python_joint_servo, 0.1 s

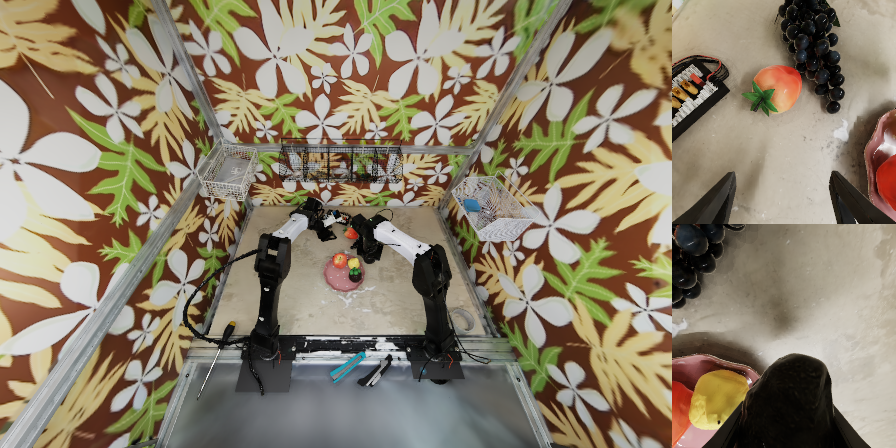R joints 34 121 105 -74 6 53, 347 -93 87, 6 -11 -99, -34 -94 8, 55. L joints -15 129 106 -40 34 46, 488 79 86, 21 -62 -76, -94 -33 2, 66. Camera -114 60 885, 63 0 -77, 0 -100 0
right.servo_j([0.592, 2.108, 1.832, -1.295, 0.108, 0.922])
right.gripper.move(0.055)
left.servo_j([-0.266, 2.248, 1.845, -0.692, 0.586, 0.799])
left.gripper.move(0.066)

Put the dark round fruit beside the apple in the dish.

right.servo_j([0.645, 2.053, 1.855, -1.329, 0.028, 0.468])
right.gripper.move(0.014)
left.servo_j([-0.259, 2.366, 2.009, -0.702, 0.720, 0.959])
